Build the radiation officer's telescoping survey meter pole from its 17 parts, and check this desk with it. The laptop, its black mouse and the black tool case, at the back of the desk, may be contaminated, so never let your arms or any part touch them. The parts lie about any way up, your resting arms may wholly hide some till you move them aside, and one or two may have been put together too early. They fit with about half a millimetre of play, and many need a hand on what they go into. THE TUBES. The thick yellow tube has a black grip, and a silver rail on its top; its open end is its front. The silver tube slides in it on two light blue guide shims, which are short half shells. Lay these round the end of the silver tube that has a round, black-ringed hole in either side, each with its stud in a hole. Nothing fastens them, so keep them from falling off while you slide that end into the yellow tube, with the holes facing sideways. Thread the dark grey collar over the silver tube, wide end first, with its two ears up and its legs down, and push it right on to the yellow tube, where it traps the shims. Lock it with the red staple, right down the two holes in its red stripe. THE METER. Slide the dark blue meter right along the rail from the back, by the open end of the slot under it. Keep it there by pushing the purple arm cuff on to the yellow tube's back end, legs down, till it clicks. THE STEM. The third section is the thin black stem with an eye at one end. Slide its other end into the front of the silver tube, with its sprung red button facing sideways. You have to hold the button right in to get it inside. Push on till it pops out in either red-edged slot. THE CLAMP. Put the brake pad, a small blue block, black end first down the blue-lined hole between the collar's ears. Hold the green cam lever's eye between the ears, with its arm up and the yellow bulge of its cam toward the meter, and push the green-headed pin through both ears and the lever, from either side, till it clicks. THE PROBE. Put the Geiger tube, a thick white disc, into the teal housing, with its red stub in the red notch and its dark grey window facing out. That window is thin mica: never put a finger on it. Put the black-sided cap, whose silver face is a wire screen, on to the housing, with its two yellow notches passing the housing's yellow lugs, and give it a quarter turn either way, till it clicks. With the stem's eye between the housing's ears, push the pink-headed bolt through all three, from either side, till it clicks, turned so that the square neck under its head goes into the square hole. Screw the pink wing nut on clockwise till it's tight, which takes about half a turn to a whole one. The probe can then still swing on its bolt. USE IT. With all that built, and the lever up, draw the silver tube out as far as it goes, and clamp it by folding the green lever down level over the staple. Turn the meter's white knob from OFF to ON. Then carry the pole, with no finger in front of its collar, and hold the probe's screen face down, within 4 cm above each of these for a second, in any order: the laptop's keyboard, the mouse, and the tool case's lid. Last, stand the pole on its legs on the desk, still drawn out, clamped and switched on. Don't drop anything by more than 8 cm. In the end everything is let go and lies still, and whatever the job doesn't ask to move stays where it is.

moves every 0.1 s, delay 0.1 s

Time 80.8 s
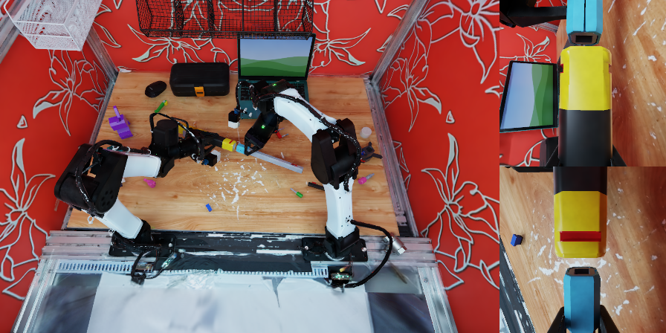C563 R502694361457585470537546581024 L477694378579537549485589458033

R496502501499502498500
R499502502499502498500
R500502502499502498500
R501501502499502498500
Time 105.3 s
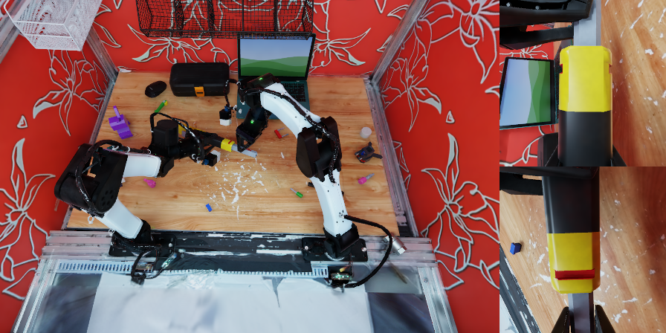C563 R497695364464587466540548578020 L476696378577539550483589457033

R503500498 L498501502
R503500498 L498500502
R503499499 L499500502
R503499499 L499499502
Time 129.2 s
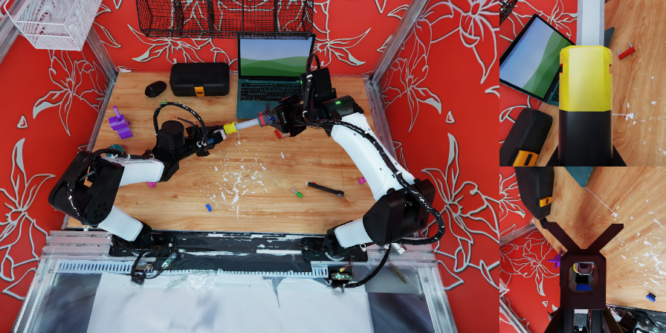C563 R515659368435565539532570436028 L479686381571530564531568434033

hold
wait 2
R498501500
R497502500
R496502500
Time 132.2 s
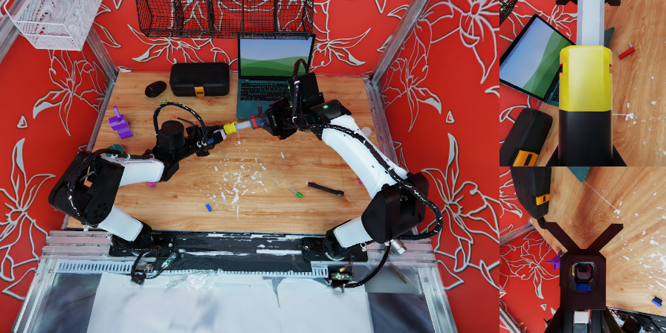C563 R509662368435566539532570436028 L479686381571530564531568434033

R499502500
hold
hold
hold
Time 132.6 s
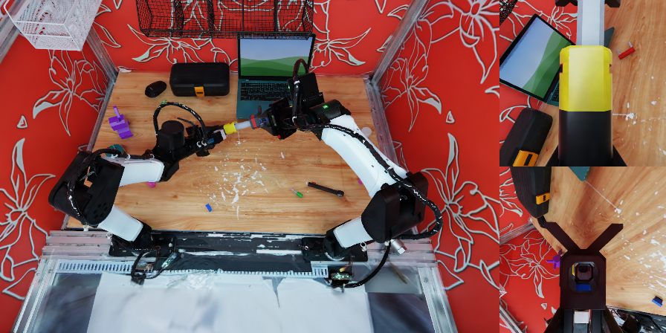C563 R508662368435565539532570436028 L479686381571530564531568434033

hold
hold
hold
hold
hold
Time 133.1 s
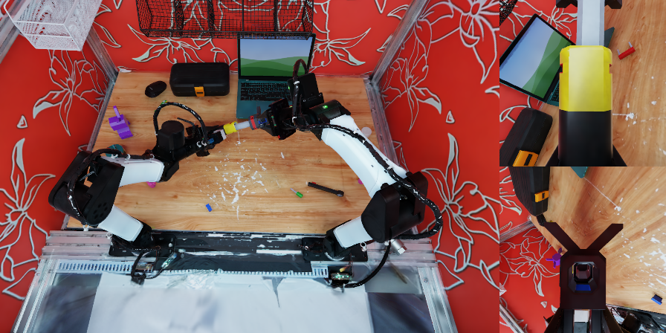C563 R508662368434565538532570436028 L479686381571530564531568434033

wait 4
R502498500501501499500
R505496501502501498500
R503496501
R501497501502502498500
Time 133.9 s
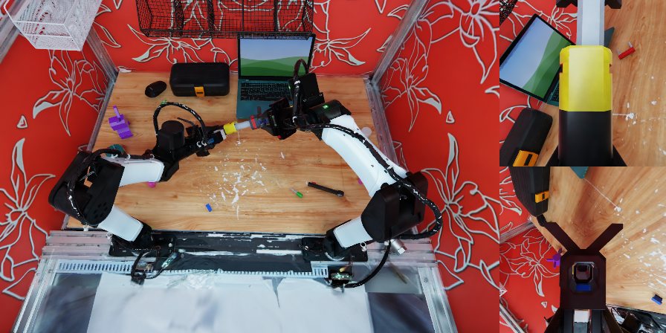C563 R508662368434565538532570435028 L479686381571530564531568434033

R500497500
R500497500
R500497500
R500496500
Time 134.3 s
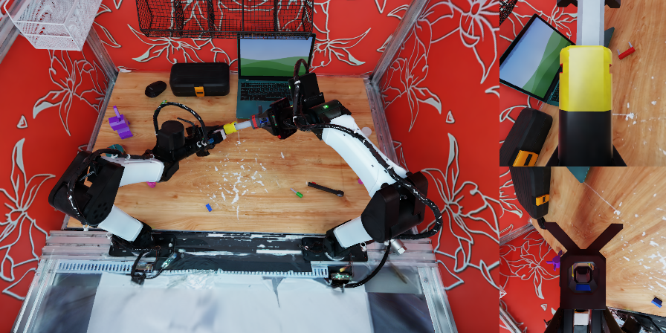C563 R509663369435565539532570436028 L479686381571530564531568434033

R500496500
R500496499
R500496499
R499496499
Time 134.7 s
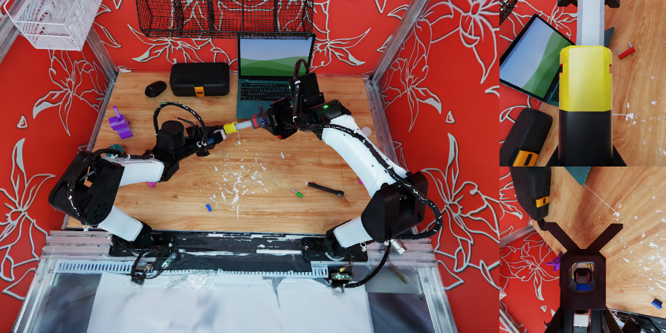C563 R509663369436566540532570436028 L479686381571530564531568434033

R499496498
R499496498
R499496499
R500496499
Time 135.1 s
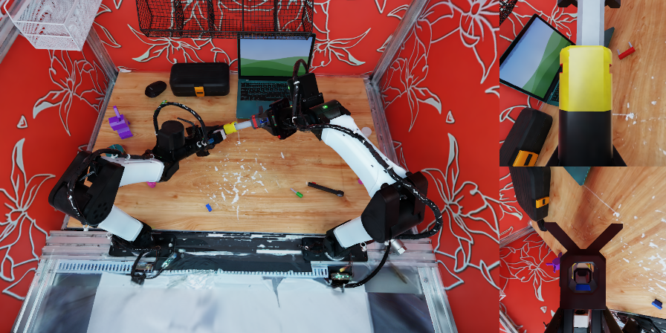C563 R509663369436566540532569435028 L479686381571530564531568434033

R500496499
R500496499
R500498500
hold
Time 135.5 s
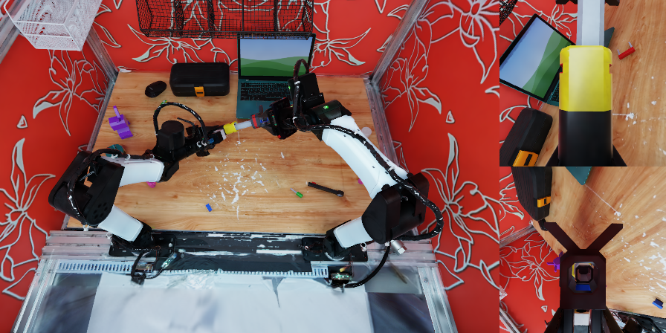C563 R509662369436566540531570436028 L479686381571530564531568434033

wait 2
R501502500499499501500
R502503500498498502500
R500504500498498502500
R497505499498498501500
R498506500
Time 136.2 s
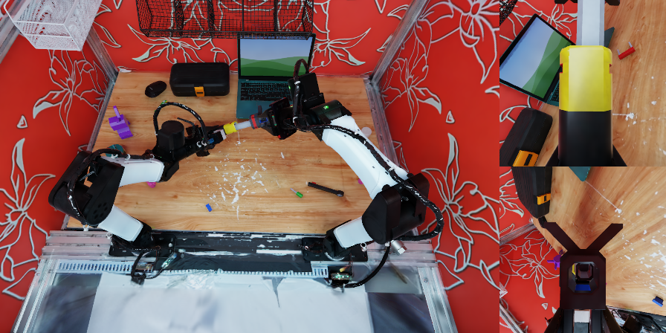C563 R509662368435565539531570436028 L479686381571530564531568434033

R499506501
R500506502
R501506502
R500506502
R500506502
R499506501
R499506501
R500505501
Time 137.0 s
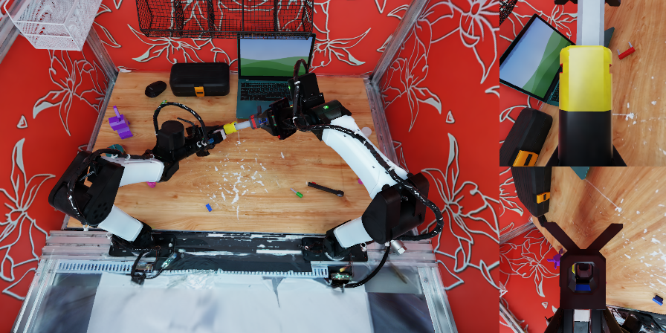C563 R508662368434565538531570436028 L479686381571530564531568434033

R500504501
R501502501
R501502500
R501502500
R501502500
hold
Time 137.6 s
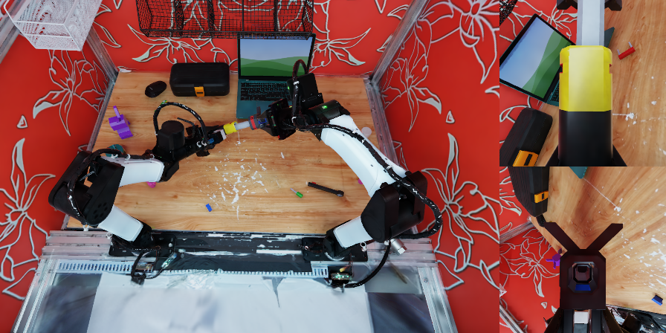C563 R508663368434565538531569435028 L479686381571530564531568434033

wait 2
R503498500
R506495499500502500500
R504495499
R500496498
R500496498
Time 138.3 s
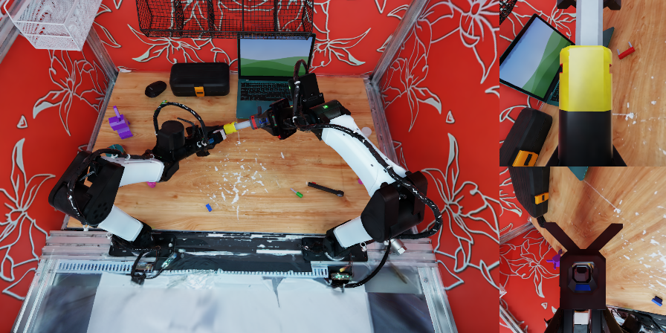C563 R509663368434565538531569435028 L479686381571530564531568434033

R500496498
R500496498
R500496498
R500496498
R501496498
R501496498
R501496498
R501497498
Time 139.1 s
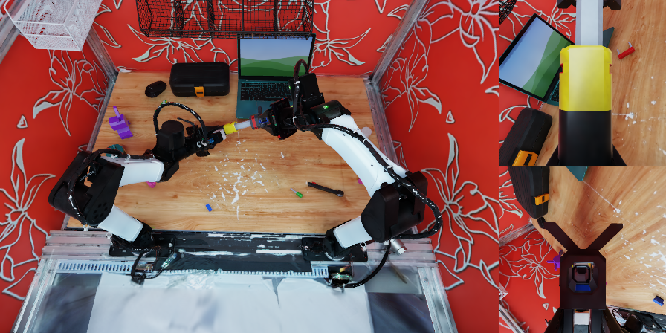C563 R509663369435565539530569434028 L479686381571530564531568434033

R499496498
R499497498
R498498499
R498498499
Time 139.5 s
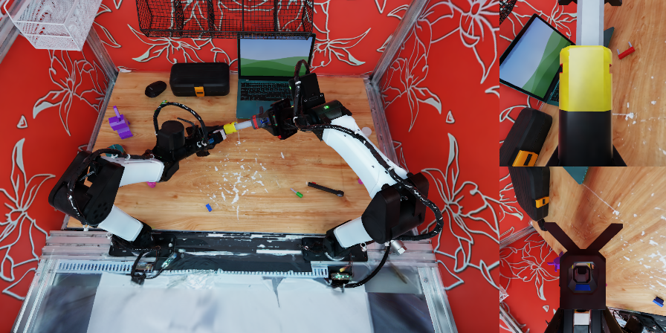C563 R509663368436566539530569434028 L479686381571530564531568434033

R498498500
R499498500
R499498500
R499498500
hold
R499498500
R499498500
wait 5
R499500500
hold
R498501501
R498501501500499500500
R498502501
R498502502
R498504502
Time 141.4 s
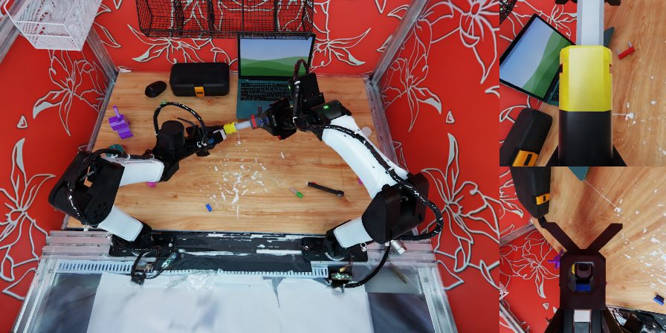C563 R509662368435565539530569435028 L479686381571530564531568434033

R497504502500498500500
R496504502
R496505502
R495506503
R494506503
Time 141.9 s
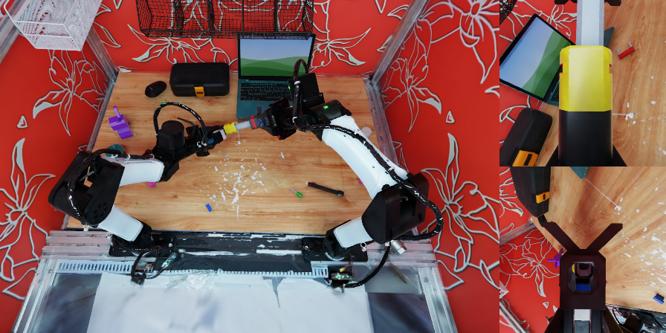C563 R508662368434565538530569435028 L479686381571530564531568434033

R493507503
R492507503
R493508504
R494509505
R494509505
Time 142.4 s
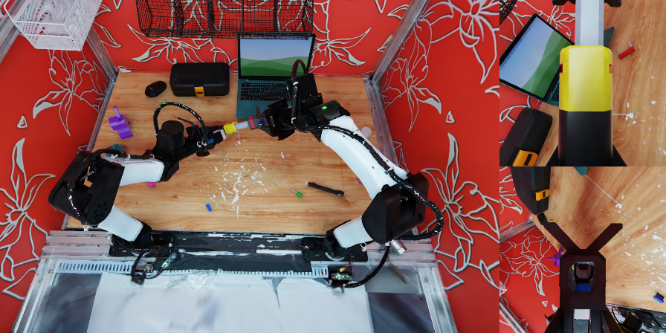C563 R507662367434565538531570436028 L479686381571530564531568434033

R495509505
R495509504
R495510504
R495509504
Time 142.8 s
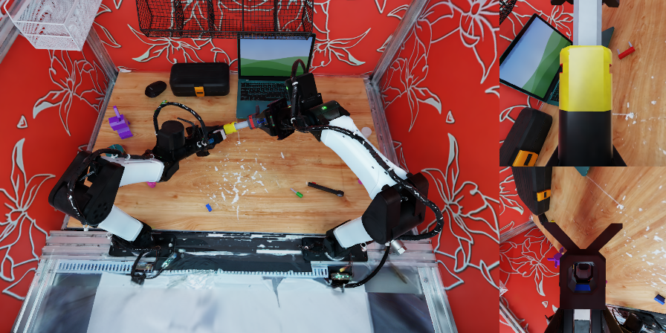C563 R507661368434564539531570436028 L479686381571530564531568434033

R495509503
R496507500
R497505498 L502498498
R497503497 L503498498
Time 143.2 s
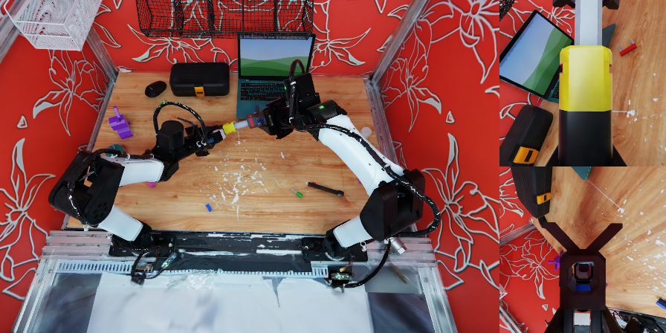C563 R506663369435565539531570436028 L478687381570531565532568434033

R498503497 L503498498
R498504497 L503497498
R498503497 L503497498
R498503497 L503497498
R498503497 L503497498
R498503497 L503497498
R499503497 L503497499
R499503497 L503497499
R499502498 L503497499
R499501498 L503497499
R499501498 L503497499
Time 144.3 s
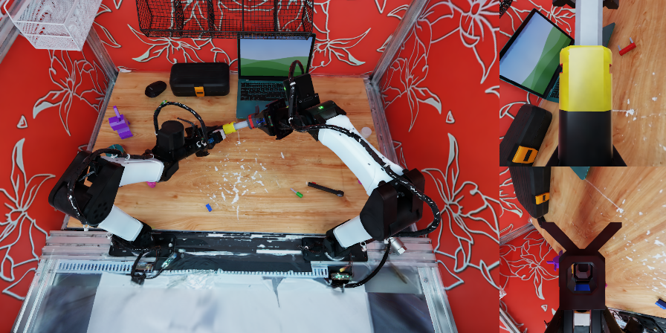C563 R506664369435565539531570435028 L478687381569532565532567433033

R499500498 L503497499
R499500498 L502497499
R499500498 L502497499
R499500498 L502497499
L502497499
L502497499
L502497499
L502497499
R495501499 L502497499
R491502499500499499500 L502497499
R488504499 L502497499
R485505500 L502497500
R483504500 L502495501
R481503500 L503494501
R482501500 L504492501503501499490
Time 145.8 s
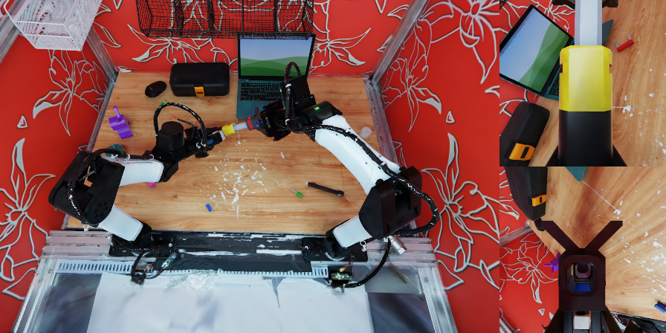C563 R505666369437567539532569435028 L477689381569533565531567432033

R482500499 L505491501503502498490
R486499502501500501500 L504492502
R485499503 L504491502503501499490
R483500503 L505491502503501499490
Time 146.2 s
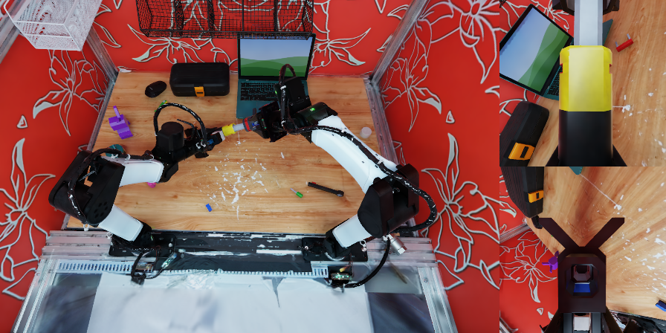C563 R502667368436567538533568434028 L477689381569533564531567432033

R482500503502499500500 L506489501503502498490
R481499504 L507487501504502498490
R482499504 L508486501504503498490
R484498503 L509486501504503498490
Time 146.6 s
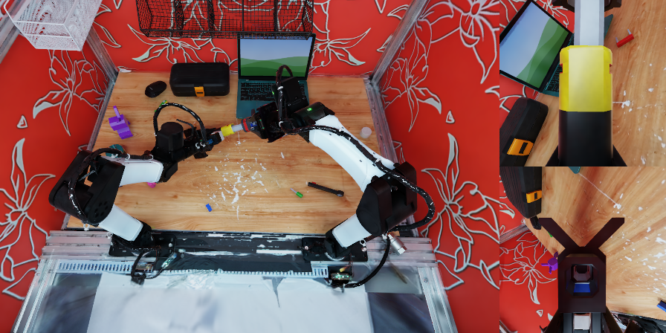C563 R501667368437568538533567434028 L476690381568535565532566432033

R485498503 L510485500504503497490
R486498503503498501500 L510485500505503497490
R486498503503498501500 L510485500505503497490
R486498503503498501500 L510484500505503497490
R486498503503498501500 L511484500505503497490
R486497503503498501500 L510484501505503497490
R486498503503498501500 L510484501505503497490
R486497503503498501500 L510484501505503497490
R486497503503498501500 L511484500505503497490
R486497503503498501500 L511484501505503497490
R486497503503498501500 L510484500505503497490
R489498503501497503500 L508488500504503498490
R493499502499496504500 L505492500503502499490
R494500502498495506500 L503496500501501499490
R496502501496494508500 L500499500500500500490
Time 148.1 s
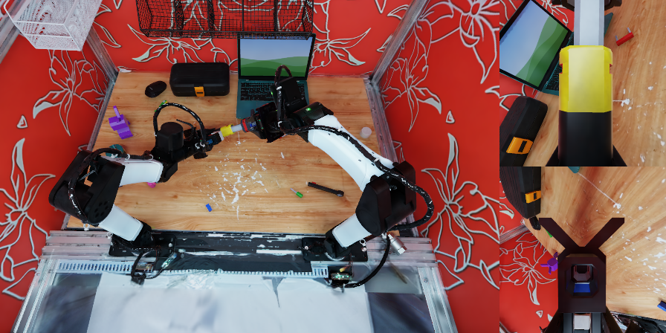C563 R501668368437568537533567433028 L476691381567535565532566432033

R489503500497494507500
R483505499498495505500
R481505498499496504500 L501498501
R480505498500496503500 L502496501
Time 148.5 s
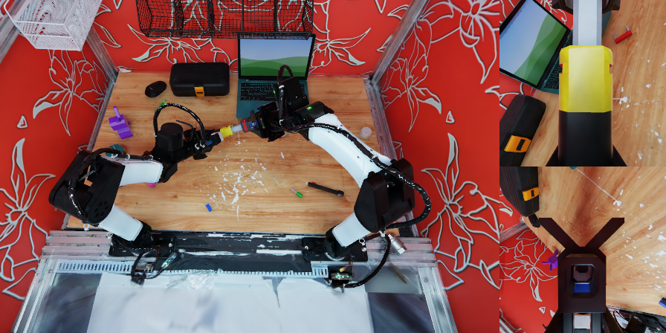C563 R501669369434567534531566432028 L475692381567537565532565431033

R479505498500497503500 L504494501
R478505498500497503500 L505492501503502499490
R477506498500497503500 L507490501503502498490
R476505498501497503500 L508489501504503498490
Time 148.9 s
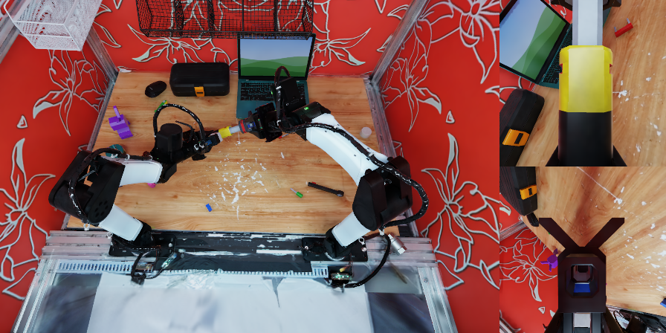C563 R499670370433567534531566431028 L474693381565538566532564430033

R475506497501497503500 L509488501504503498490
R477505497501497503500 L510487501504503498490
R478503497501497503500 L512485501504504497490
R480502497501496503500 L513484501505504497490
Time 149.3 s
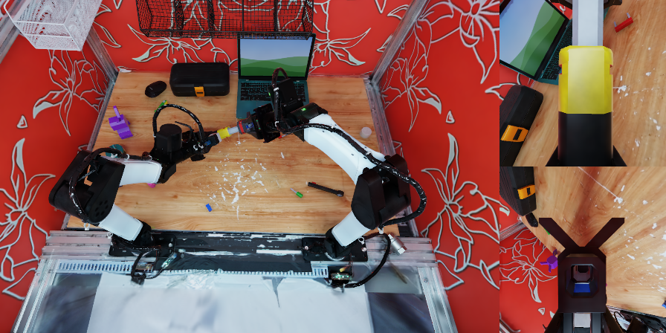C563 R498671370434567534531565431028 L472695381564540566532564430033

R480501497502496503500 L513483501505504497490
R480501497502496503500 L513483501505504497490
R480501497502496503500 L513483501505504497490
R480501497502496503500 L513483501505504497490
R480501497502496503500 L513483501505504497490
R480501497502496503500 L513483501505504497490
R480501497502496503500 L513483501505504497490
R480501497502496503500 L513483501505504497490
R480501497502496503500 L513483501505504497490
R480501497502496503500 L513483501505504497490
R500500500500500500500 L500500500500500500490
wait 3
R499500500499498502500
R500500501497495503500
R501500502496493504500
R501500502495492505500
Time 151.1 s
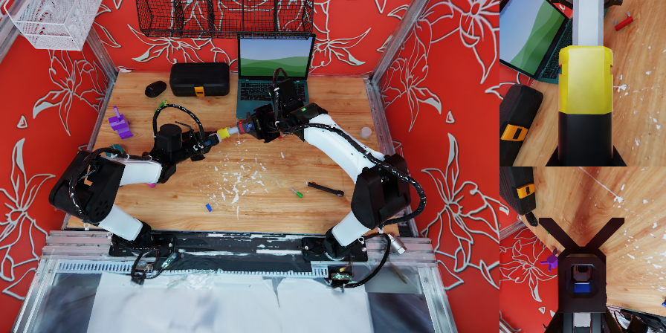C563 R498672370432566532530565430028 L472695381564540566532564430033

R499498502495491504500
R498497501495490503500
R502496506500496499500 L495504502498497502490
R504497506502501496500 L492504504499496502490
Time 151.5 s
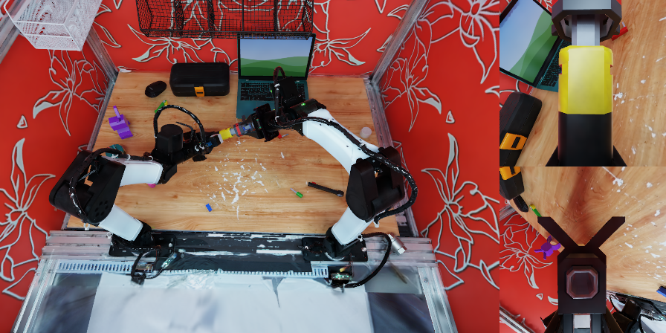C563 R496672369425563520533562429028 L475694380567538564531564430033

R504498505503504497500 L492504504499497502490
R503499505504505498500 L492504504499497502490
R502500505503505500500 L493504503499497502490
R503499505502504501500 L495504502499497502490
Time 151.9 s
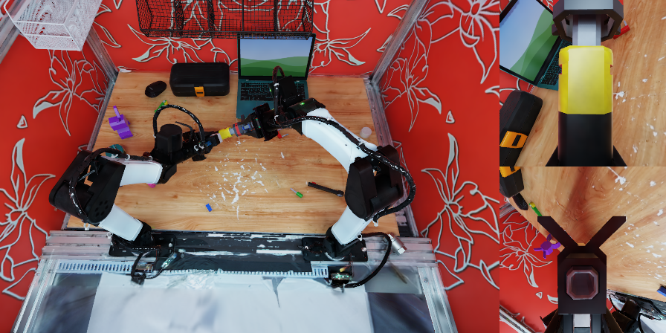C563 R495673369425563520533563430028 L474694380566538564532564430033

R504496505501502500500 L497502502
R504495505501500499500 L497502502
R503496505502501498500 L497501502
R502496505502502497500 L497501502
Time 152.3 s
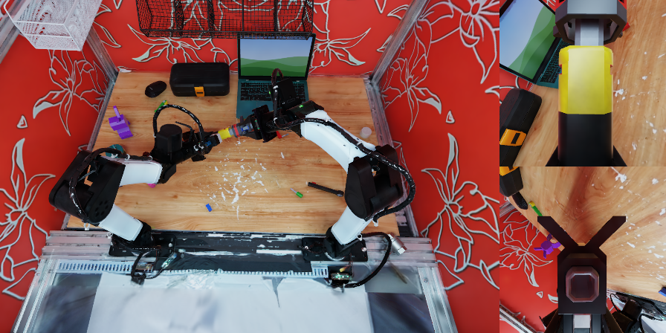C563 R494674369424562520533563430028 L474694380566539565532563430033

R502496505502503497500 L498501501
R503496505502503497500 L498501501
R504496505502503497500
R504496505501503497500
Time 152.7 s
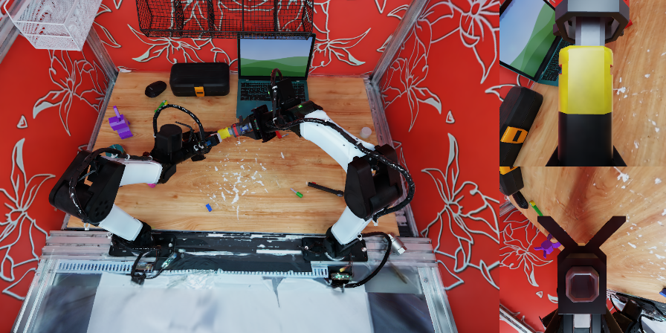C563 R494674369424562520533563430028 L473694381564539566532564430033

R504496505501503497500
R505496505501503497500
R505497504501503497500
R505498504501502498500
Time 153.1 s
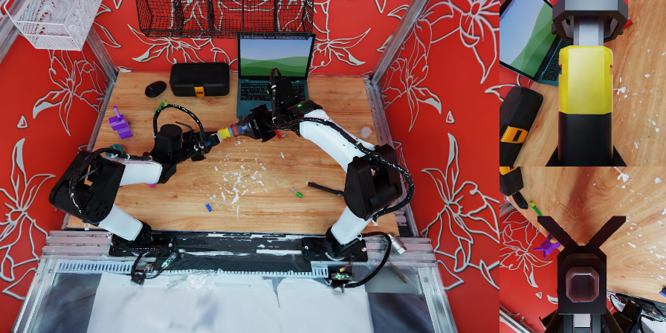C563 R494673369425563520533563430028 L473694380564539566532564430033

R505498505502502498500
R504499505
R504499505
R504499504 L498501501
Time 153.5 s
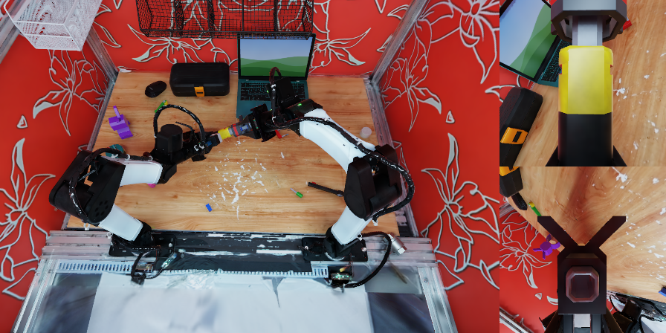C563 R494673369425563520534562430028 L473694380565539565532564430033

R504499504
R503499504
R503499504
R503499504
R502499503
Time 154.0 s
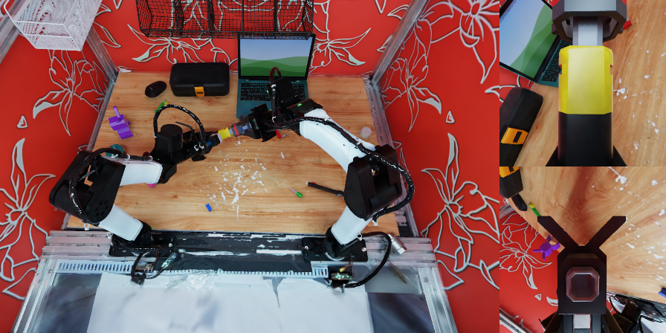C563 R494673369426564521534562430028 L473694380565539566532564430033

R502499503
R501499502
R501498501
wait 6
R498499500500500501500
R496499500500499501500
R495500500
R494500500501500500500
R494501500501501501500
R493501500501502501500
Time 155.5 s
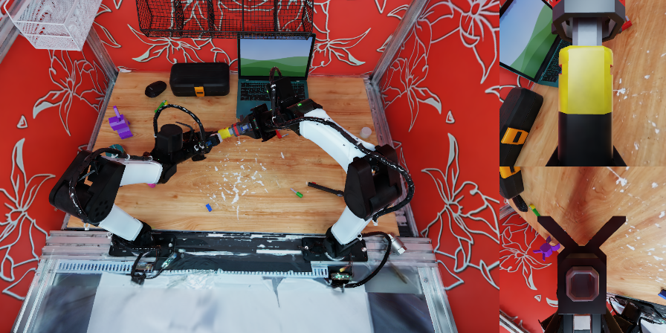C563 R494674369426564522534563430028 L473694380565539566532564430033

R494502500500502503500
R495503500499501504500
R494504500499500503500
R494504500498499503500
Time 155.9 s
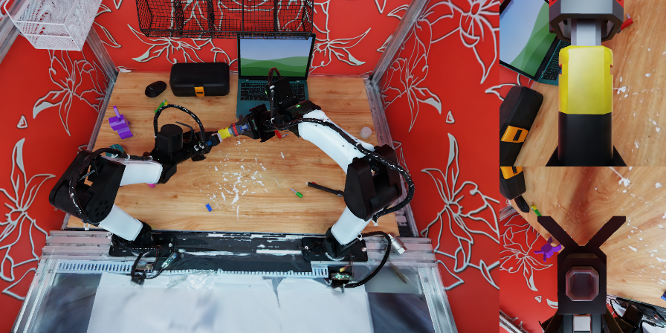C563 R493674370426564523534564431028 L473695381564540566532564430033

R493504500498499501500 L502499499
R491504500 L502500499
R490504500499499500500
R489505499499500500500
R489506499499501501500
